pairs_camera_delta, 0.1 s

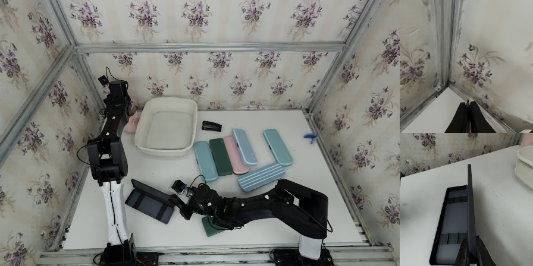R -102 246 827, -85 -4 52, 42 -66 62, 8. L -406 -175 1033, -52 -37 77, 78 -58 25, 4. Camera 878, 1 -64 -77

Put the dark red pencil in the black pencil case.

R: position x=+0 y=+0 z=+0 grip=-8 | L: position x=-1 y=-39 z=-60 rotation rx=+5.2 ry=-0.8 rz=+1.3 grip=-4
